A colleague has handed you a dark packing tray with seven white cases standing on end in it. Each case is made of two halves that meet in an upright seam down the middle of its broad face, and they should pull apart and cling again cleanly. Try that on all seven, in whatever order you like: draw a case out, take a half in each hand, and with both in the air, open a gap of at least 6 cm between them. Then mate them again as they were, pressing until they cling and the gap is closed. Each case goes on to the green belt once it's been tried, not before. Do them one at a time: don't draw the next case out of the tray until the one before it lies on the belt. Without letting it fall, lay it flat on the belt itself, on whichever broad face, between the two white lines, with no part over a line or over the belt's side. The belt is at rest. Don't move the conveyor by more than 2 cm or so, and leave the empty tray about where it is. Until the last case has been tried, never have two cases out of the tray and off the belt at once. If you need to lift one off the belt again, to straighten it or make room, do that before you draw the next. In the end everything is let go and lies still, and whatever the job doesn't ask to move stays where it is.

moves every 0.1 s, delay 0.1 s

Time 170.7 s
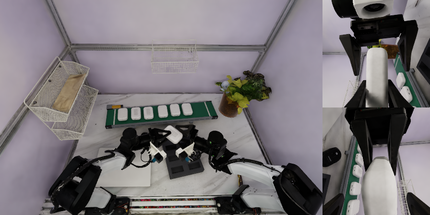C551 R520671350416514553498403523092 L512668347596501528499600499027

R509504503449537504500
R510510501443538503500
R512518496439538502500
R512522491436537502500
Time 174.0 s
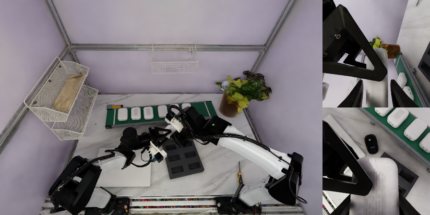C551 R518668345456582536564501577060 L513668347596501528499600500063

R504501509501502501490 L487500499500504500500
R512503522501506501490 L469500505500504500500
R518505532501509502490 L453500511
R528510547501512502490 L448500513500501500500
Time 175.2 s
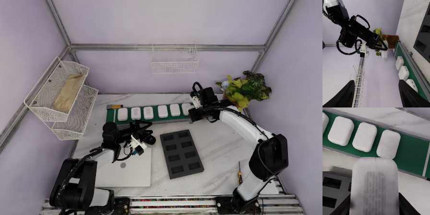C551 R551681391479584550593501538060 L490668355595500531499600500063

R542510570504518501490 L497499500
R538516564505517501490 L497499500
R535519559505516501490
R521524540505511501490
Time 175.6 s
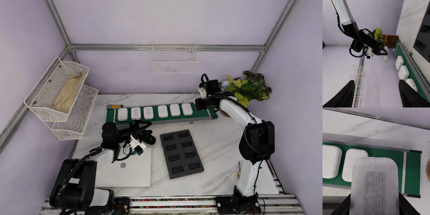C551 R563687409487583554597501523060 L489668356595501531499600500063

R511527526504507501490
R504522511503504500490
R502521503501502500490
R500516501
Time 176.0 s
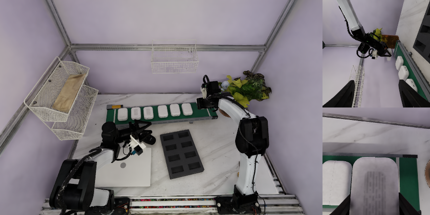C551 R567695416490582556599501516060 L489668355595501530499600500063

R500511502
R500507503
R500505502
R500506501
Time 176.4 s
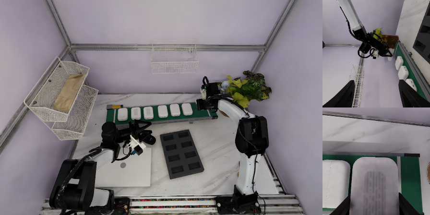C551 R567696416490582556599501516060 L489668355595501531500600499063

R500506501
R500506500
R501505500
R501503500
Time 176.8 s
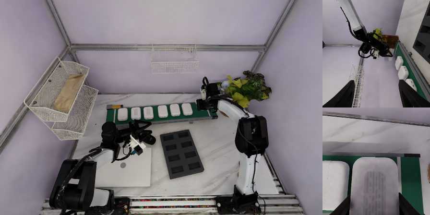C551 R567698416491582556599501515060 L489668355595501531500600499063

hold
hold
hold
hold
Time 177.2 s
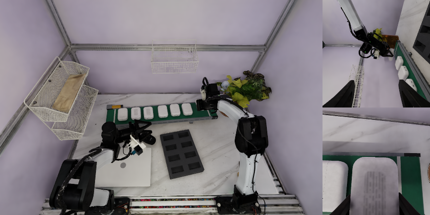C551 R567698417491582556599501515060 L489668355595501531500600499064

R499503501
R499505503502500500490
R499513503
R500519502
R500521502
R500519502500500500490
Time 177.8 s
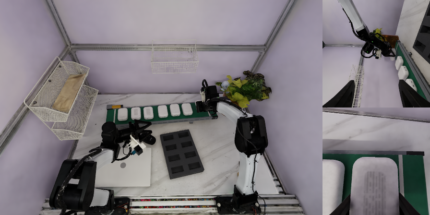C551 R567703417491582556599501514060 L489668355595501531500600499064

R500513502
R499508502
R499504501
R500503500
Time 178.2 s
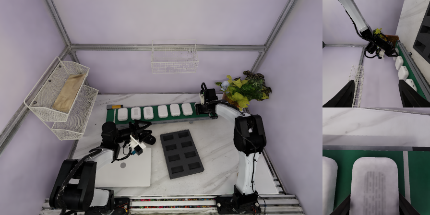C551 R567707417491582557599501514060 L489668355595501531500600499064

R500503499499500500514
R500503498498500500513
R501498493496500500510
R502493489494500499500
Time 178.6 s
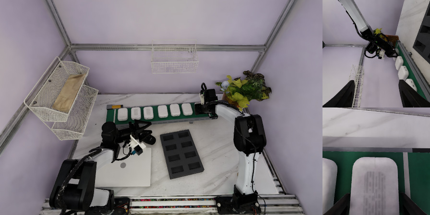C551 R567708417491582557599501514071 L489668355595501531500600499064

R502471485494500499500
R502448483495500500500
R505430471499500500500
R508419456502500501500
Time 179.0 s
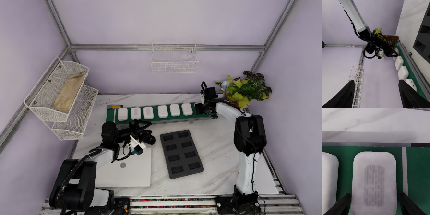C551 R568702414492585552599501514071 L489668355595501531500600499064

R509427449
R509444449501500500500
R506470461
R505488470496500499500
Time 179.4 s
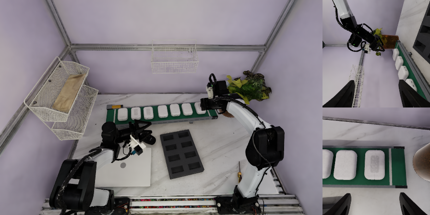C551 R570680403491580559599501514071 L489668355595501531500600499064

R504496480496500500500
R503497485
R502493488
R500490490
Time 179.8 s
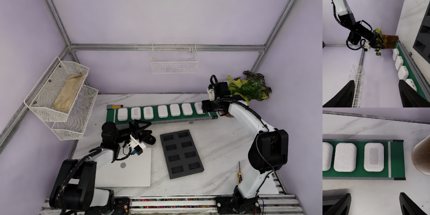C551 R571681400492582556599501514071 L489668355595501531500600499064

R500490490
R500490490
R500491492
R500495494
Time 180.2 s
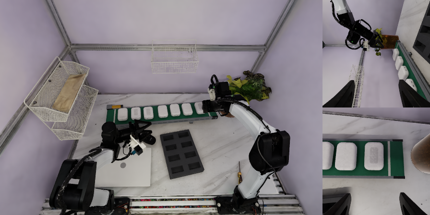C551 R571678398491582557599501514071 L489668355595501531500600499064

R500500497
R500503499
R499503500
R499502501
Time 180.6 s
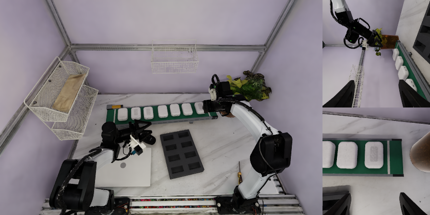C551 R571678397492582556599501514071 L489668355595501531500600499064

R499502501
hold
hold
hold
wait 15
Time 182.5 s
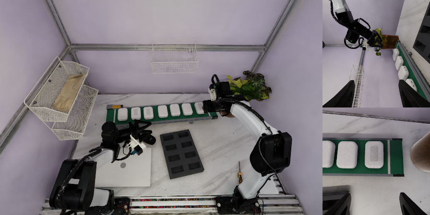C551 R571678397491582556599501514071 L489668355595501531500600499064

hold
hold
hold
hold
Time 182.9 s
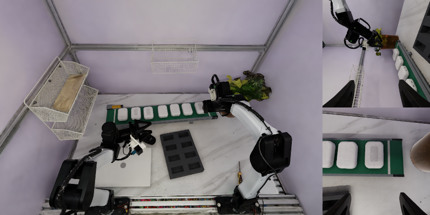C551 R571678397491582556599501514071 L489668355595501531500600499064

done
